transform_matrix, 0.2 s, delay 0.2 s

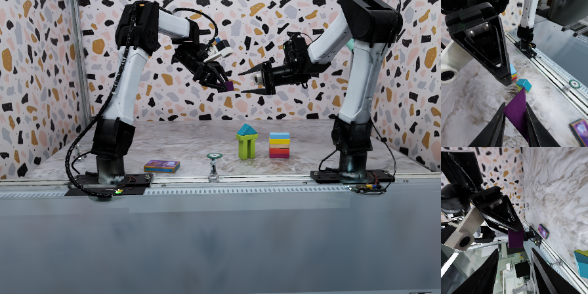R 260 -51 221, 2 98 -18, -11 -17 -98, 50. L 273 4 209, -43 -73 -54, -86 50 1, 29. Camera -866 68 347, 96 -4 -28, -4 -100 0
right matrix: 0.994 -0.106 0.022 0.260 -0.040 -0.174 0.984 -0.051 -0.101 -0.979 -0.178 0.221; gripper: 0.050
left matrix: -0.265 -0.864 -0.427 0.273 -0.469 0.503 -0.726 0.004 0.842 0.008 -0.539 0.209; gripper: 0.029

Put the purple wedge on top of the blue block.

right matrix: 0.993 -0.118 0.027 0.264 -0.049 -0.185 0.981 -0.029 -0.111 -0.976 -0.190 0.215; gripper: 0.051
left gripper: 0.000
